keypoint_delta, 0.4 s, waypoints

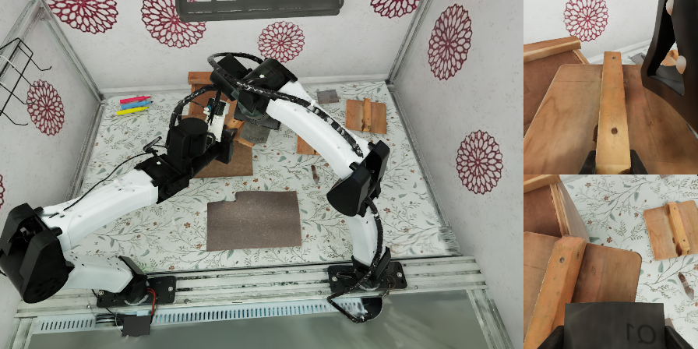R -10 578 541, 8 81 59, 96 10 -26, 64. L -94 611 514, 43 36 83, 89 1 -46, 19. Camera 861, -2 85 53, 100 2 0

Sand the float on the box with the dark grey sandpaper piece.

R499521494491502490480505501 L502516499478516503513516485
